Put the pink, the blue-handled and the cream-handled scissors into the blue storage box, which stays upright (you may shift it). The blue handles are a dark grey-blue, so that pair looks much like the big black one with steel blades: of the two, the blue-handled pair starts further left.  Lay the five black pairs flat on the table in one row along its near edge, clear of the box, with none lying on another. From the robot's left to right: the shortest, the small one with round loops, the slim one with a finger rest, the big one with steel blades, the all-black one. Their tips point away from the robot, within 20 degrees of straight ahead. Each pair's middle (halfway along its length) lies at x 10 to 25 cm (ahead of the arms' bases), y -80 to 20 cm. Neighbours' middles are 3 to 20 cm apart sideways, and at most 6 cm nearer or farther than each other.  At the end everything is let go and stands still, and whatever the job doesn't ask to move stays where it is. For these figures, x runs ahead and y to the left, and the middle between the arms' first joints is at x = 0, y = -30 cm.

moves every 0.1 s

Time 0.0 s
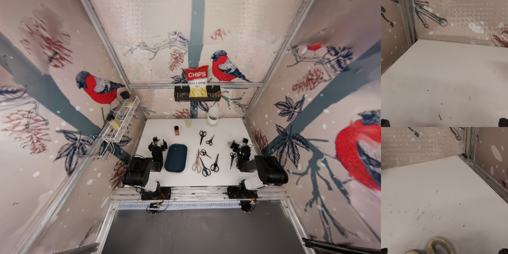C551 R603702370524523594596506474086 L428698370470520593595502530087

R489500493495499499460
R477500485491497498460
R457498471483495497465
R446503459475494496485
R442513450467494494493
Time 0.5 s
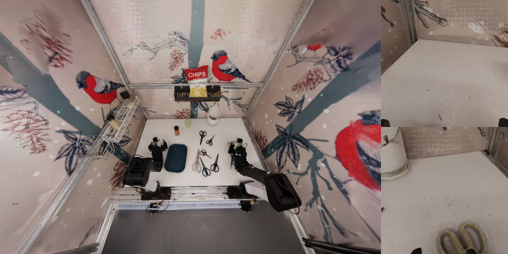C551 R584696363512531594599503487033 L428698370470520593595502530087

R445521446461495492500
R450529441459495490500
R453531437459495489500
R456529436463494489500
R456525439466493490500
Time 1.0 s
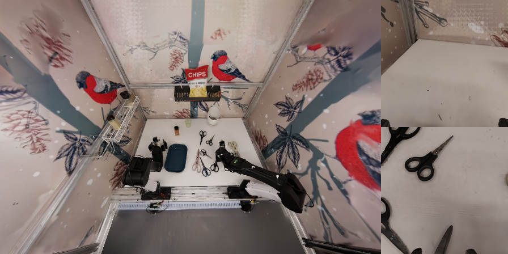C551 R554701343496568573599493511033 L428698370470520593595502530087

R454521441469491493500
R450518444471490496500
R450517449474489499500
R452516454476488501500
R468519470482493502500
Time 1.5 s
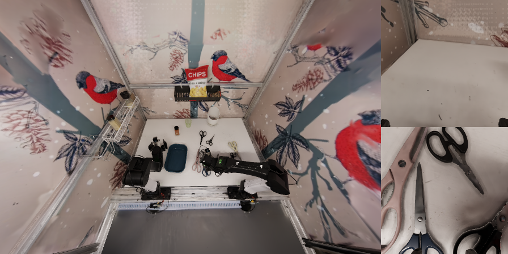C551 R532708324489588546595496532033 L428698370470520593595502530087

R479521485488496501500
R491515494493499501500
R494506498497500502500
R497500500
hold
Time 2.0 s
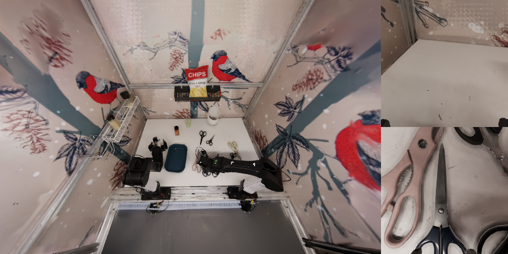C551 R528713321486592538594499535033 L428698370470520593595502530087

hold
hold
hold
R502508501
R502517502500502499500
R501526504
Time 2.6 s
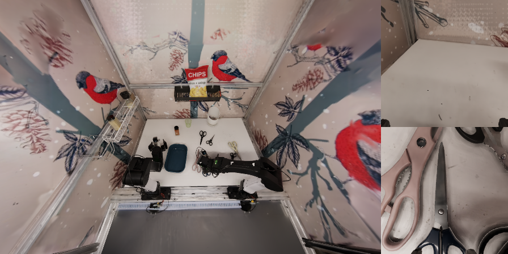C551 R528714321486591538594500534033 L428698370470520593595502530087

R499531506500503499500
R497528509
R495523510
R494517510
R495516508
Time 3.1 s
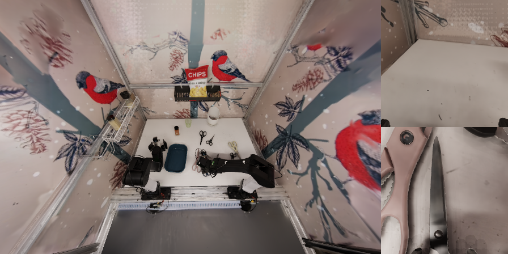C551 R527724324488592538595500531033 L428698370470520593595502530087

R499513504
R500508502
R502507500
R503507499
R504507499499498498500
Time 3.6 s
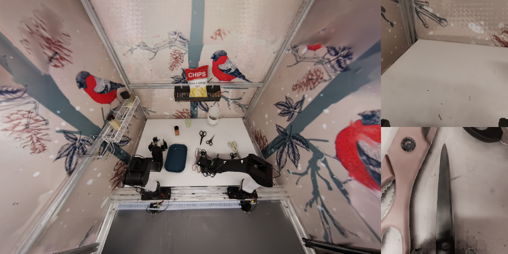C551 R526725325486591539595501531033 L428698370470520593595502530087

R504507499
R504507498
R505507497
R505507497498500498500
R505507497498500498500
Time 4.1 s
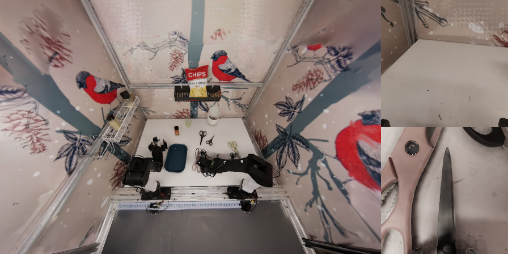C551 R526725325485591540595501533033 L428698370470520593595502530087

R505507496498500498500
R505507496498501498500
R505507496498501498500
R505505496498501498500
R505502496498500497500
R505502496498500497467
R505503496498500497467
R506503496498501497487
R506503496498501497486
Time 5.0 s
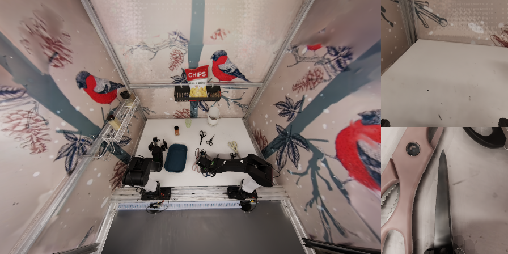C551 R526725325485590540595501533015 L428698370470520593595502530087

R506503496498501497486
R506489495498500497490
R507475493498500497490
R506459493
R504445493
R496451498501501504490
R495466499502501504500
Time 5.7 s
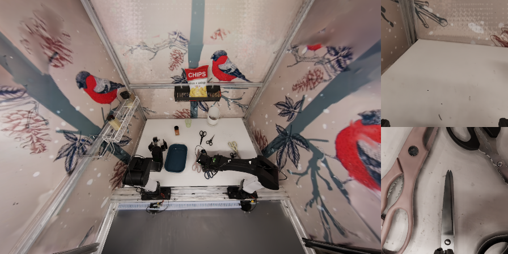C551 R528715324489592538595498532000 L428698370470520593595502530087

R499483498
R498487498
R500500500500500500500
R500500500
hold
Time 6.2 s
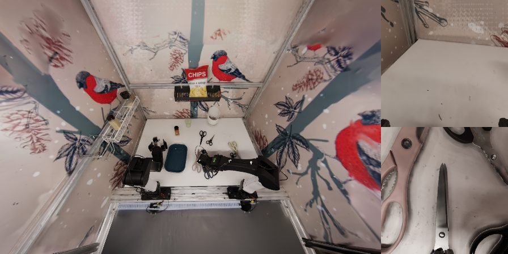C551 R530715323492593536595495532000 L428698370470520593595502530087

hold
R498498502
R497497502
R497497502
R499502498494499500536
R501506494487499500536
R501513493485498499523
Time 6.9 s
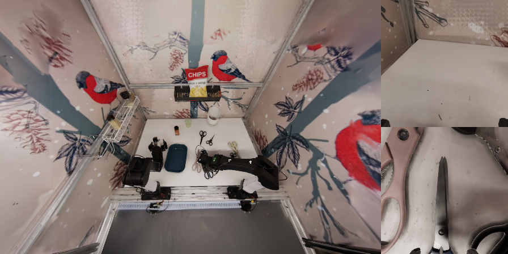C551 R531717322492595530595498532035 L428698370470520593595502530087

R500517494486498499500
R497518496490497500500
R495517499494497501500
R494516502498498501500
R495516503
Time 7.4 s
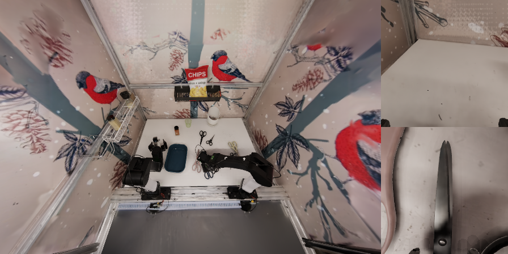C551 R531723321493598520594500533036 L428698370470520593595502530087

R497512502
R497506502
R498502502
R499501501
hold
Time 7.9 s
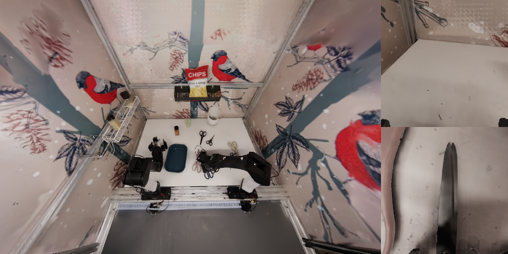C551 R530725321492598521594500533036 L428698370470520593595502530087

hold
hold
hold
hold
hold
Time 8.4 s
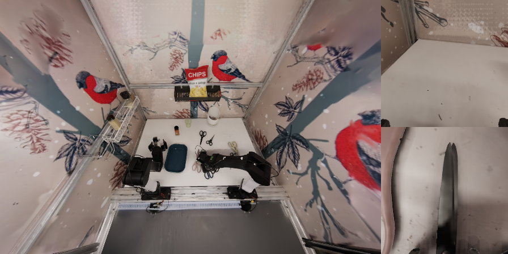C551 R530725321492598520594500534036 L428698370470520593595502530087

R500501500499500500464
R500501500499500500464
R502501500500500499486
R502501500500500499487
R502501500500500499487
R502501500500500499487
R503487499
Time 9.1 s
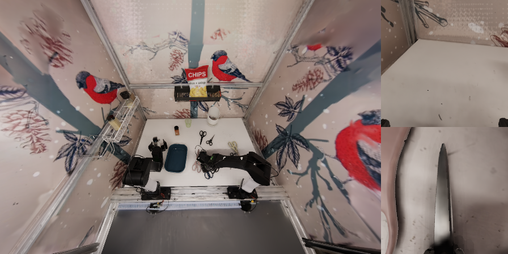C551 R529725321492598520594501534014 L428698370470520593595502530087

R503472498
R503456498
R499443499
R498452500502500503490
R500469498
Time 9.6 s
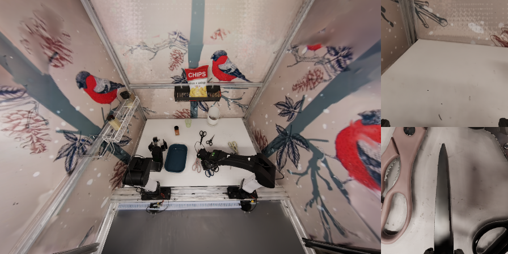C551 R530713322493598519594500534014 L428698370470520593595502530087

R504486496
R502491497
R498490500
R497490501502500503490
R496490501502500503490
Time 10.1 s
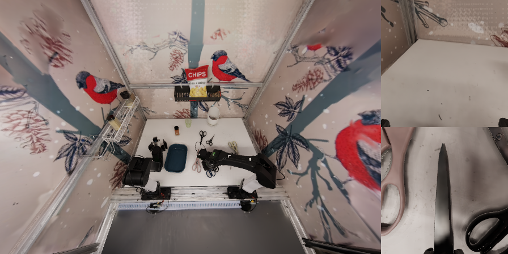C551 R531712321495598518594498534014 L428698370470520593595502530087

R496490502502500503490
R496493502502500502490
R497496501
hold
hold
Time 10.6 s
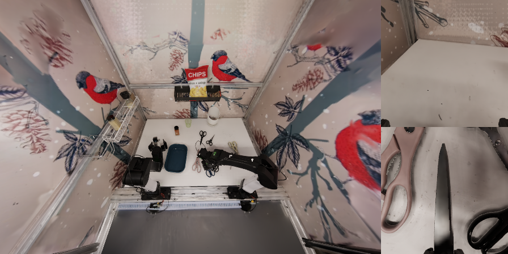C551 R530710321493598519594500534014 L428698370470520593595502530087

hold
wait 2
R500487501501503502490 L490500498500497500500
R500475501501505503490 L479500496500494500500
R491454503503509507490 L468500494500490500500
R484442505503512509490 L461500492500488500500
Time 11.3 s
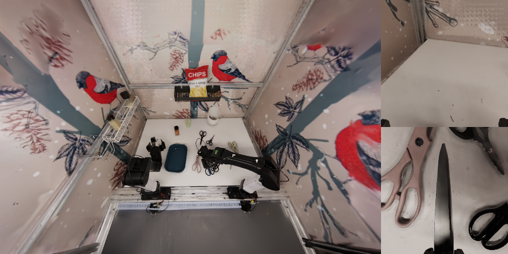C551 R528701322488597523595505530014 L422698369464520591593502536087

R462456511503514509490 L464500492500489500500
R446476516502516508490 L469500493500490500500
R434500519500516506490 L481500495500494500500
R430513521498516505490 L491500498
R427512524500516508490 L496500499
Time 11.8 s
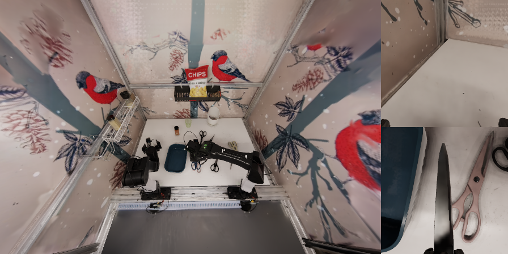C551 R503690329480594529598516514014 L413698367456520587589502545087

R424505527501516510490 L497500499
R422505527502516511490 L497500499
R422508527501516510490 L497500499
R446537519498513502490 L497500499
R468564512495510493490 L497500499
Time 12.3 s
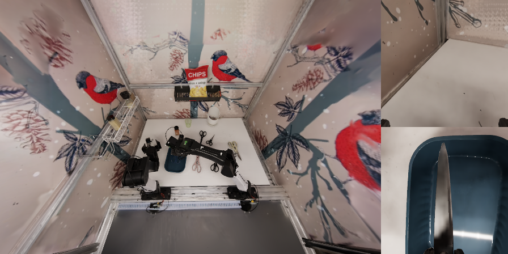C551 R471691339471589535595531499014 L413698367455520587589502545087

R493581504492506486490
R499581503492504485490
R503563501494502488490
R502545502496501492490
R501533502497501495490
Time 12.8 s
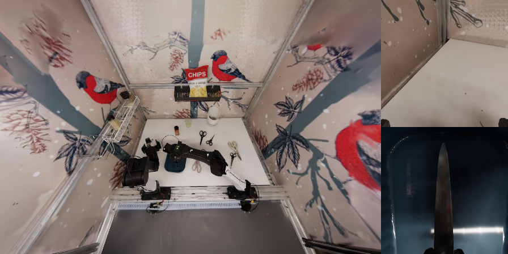C551 R470714339487595529598516493014 L412698366455520587589502546087

R500529503497501496490
R501526502498501496490
R503523502498501496490
R504520501498501496490
R504518501498500497490
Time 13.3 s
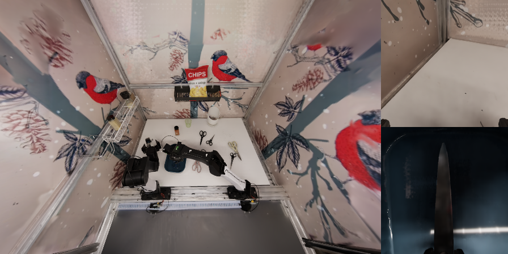C551 R470717339487595529599515493014 L412698366455520587589502546087

R504518502498500497490
R504518502498500497490
R503518501498500497490
R502515500498500497490
R501508500
hold
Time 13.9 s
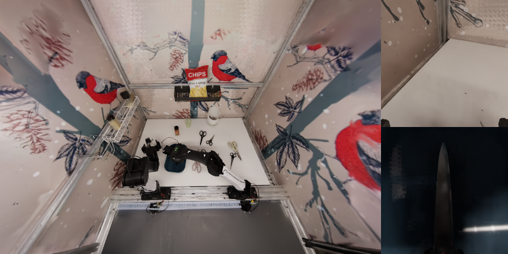C551 R471722339491596527599511493014 L412698366455520587589502546087

R499495501
R499494500
R498494500
R499495499
R499496499
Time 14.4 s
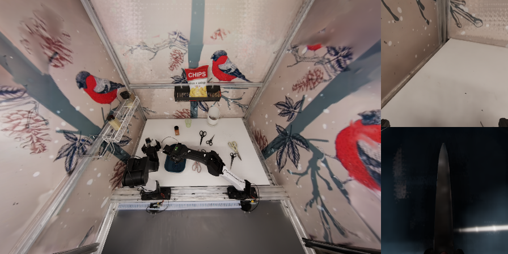C551 R470721339490596527599512492014 L412698366455520587589502546087

hold
hold
R499498500
R498496502
R498496502500500501518
R499501501500500500518
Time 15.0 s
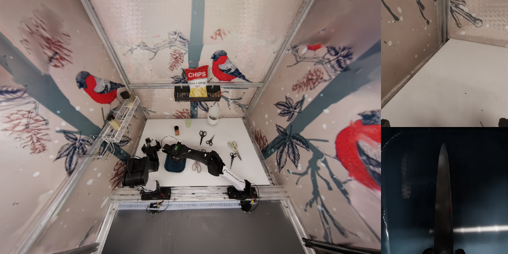C551 R469719339489595528599514492023 L412698366455520587589502546087

R502507500500500498515
R502507500
R502507500
R502507500
R502493500501500501500
R502479501502500503500
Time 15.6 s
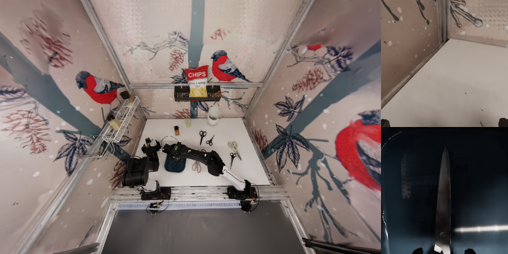C551 R470719339489596527599513492031 L412698366455520587589502546087

R502452501505500508500
R501424501508500514500
R525419504509498514500
R547427509510497512500
R568454512508495506500
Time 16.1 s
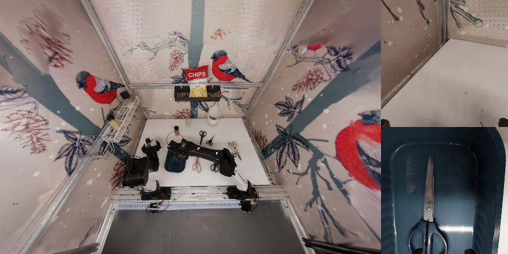C551 R482701338483594531598520495031 L412698366455520587589502546087

R572476518508495503500
R572490517507493501523
R571494513507491501523
R570491512507490502512
R569487513508490502500
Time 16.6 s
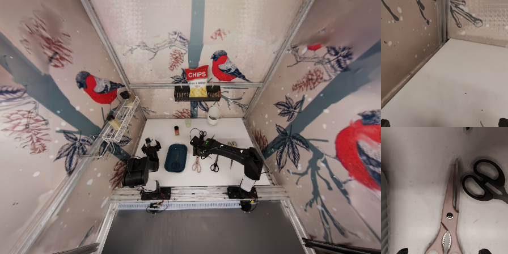C551 R517701343487594533599514498054 L412698366455520587589502546087

R569488513508489502500
R570491511507488500500
R572495510506487499500
R572496509506487498500
R572500508506486498500
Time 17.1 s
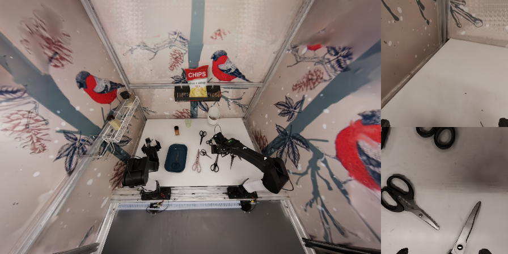C551 R552701348489593535599511503054 L412698366455520587589502546087

R571503508506485497500
R571507508506484497500
R570509509506483497500
R568510510507482497500
R567509511507481496500
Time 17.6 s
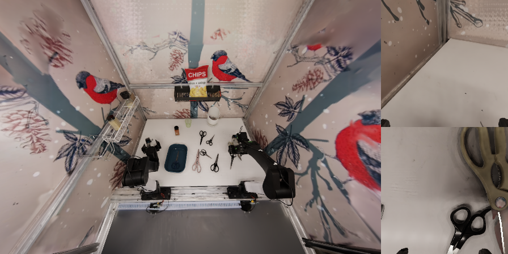C551 R587706350492594535600505507054 L412698366455520587589502546087

R554514514508482497500
R544521517507482497500
R520525518506484499500
R503523519506487500500
R493512517507490500500
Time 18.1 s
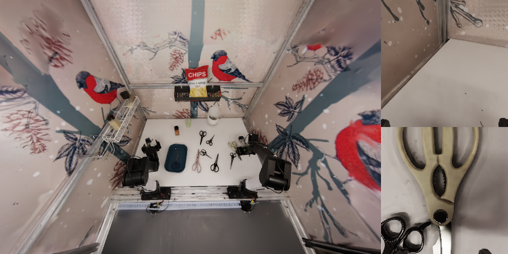C551 R604715354491594534598502518054 L412698366455520587589502546087

R493503513507494501500
R493497510507495501500
R493497507506496502500
R493498504504497502500
R493499503504497502500
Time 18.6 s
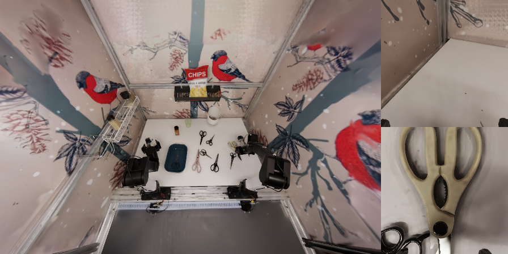C551 R603716356490592537598501522054 L412698366455520587589502546087

R494498503503498502500
R496497503503498501500
R498496503
R499497501
R500498500
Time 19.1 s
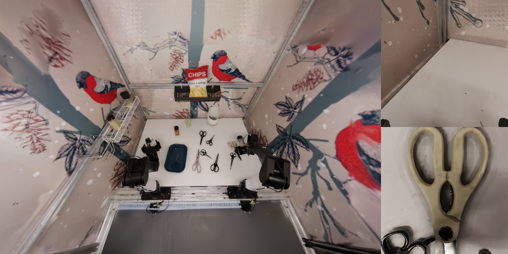C551 R602716357488591539597502524054 L412698366455520587589502546087

hold
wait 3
R501505503499502500500
R501511506499503499500
R500517508499503499500
R501523508498503499500
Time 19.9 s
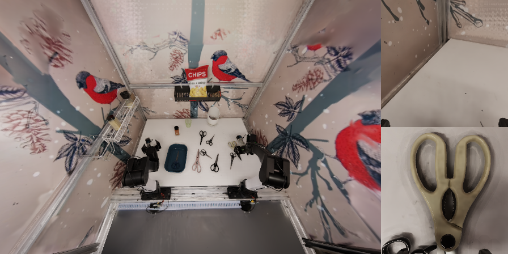C551 R601717358488591540597502525054 L412698366455520587589502546087

R503524506498504499500
R504522507498504499500
R504519507499503499500
R504518507499503499500
R504514505499503499500
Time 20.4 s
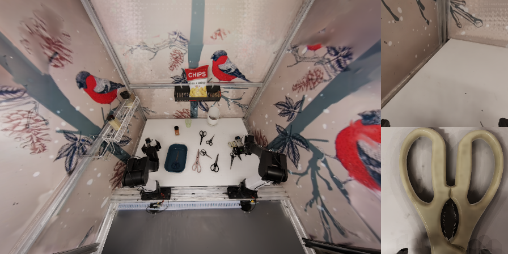C551 R600723361488591540597502524054 L412698366455520587589502546087

R503510502499503499500
R503507501498503499500
R503507499498503499500
R503507499497503499500
R504507499497503499500
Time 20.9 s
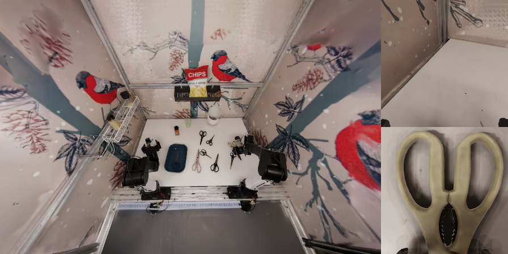C551 R601724361489591540597502523054 L412698366455520587589502546087

R503507499497502499500
R502504500
R502503499
R501503498
R501503498
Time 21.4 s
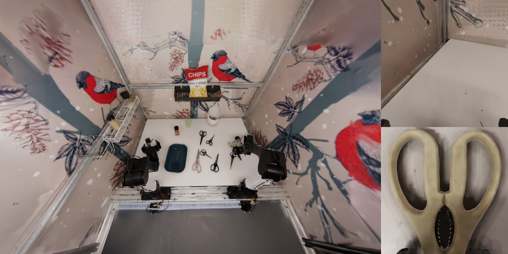C551 R601725362490591540598501522054 L412698366455520587589502546087

R500503497
R500503497
R500503497
R500503497
R500503497
R500503496
R500503496
R499503496499500500460
R499503496499500500460
R499502496499500501465
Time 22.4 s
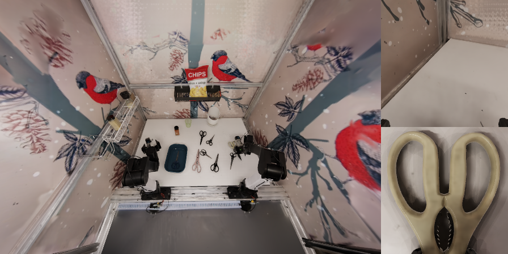C551 R601725362490591540598501522032 L412698366455520587589502546087

R499502495498500501469
R499502495498500500469
R498502496498500500469
R499488494
R500474493
R500457493
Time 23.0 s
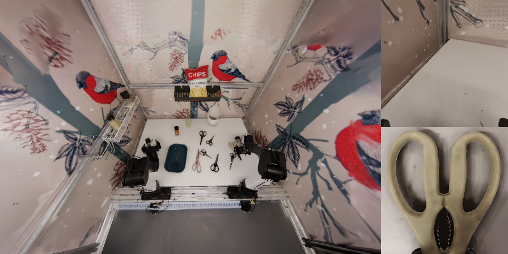C551 R601724360490593536598502521032 L412698366455520587589502546087

R501443495
R502448505506499499490
R503458513509499499490
R502473513509499499490
R503478514509499499490
